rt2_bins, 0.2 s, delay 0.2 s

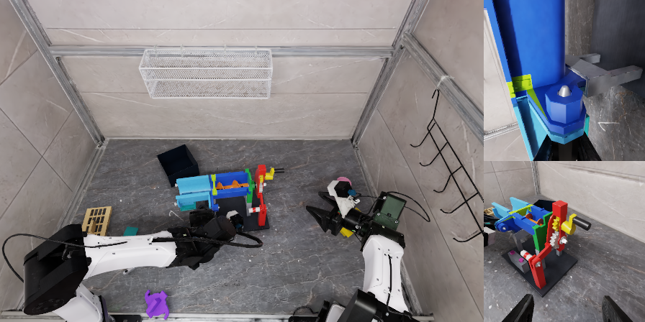R 287 -287 217, 65 72 -25, 74 -67 0, 60. L 302 48 138, 89 13 -44, -44 -6 -90, 21. Camera -115 -77 873, 65 1 -76, 1 -100 0

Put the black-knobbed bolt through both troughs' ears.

0 128 128 128 128 128 128 91 127 128 127 130 117 128 255
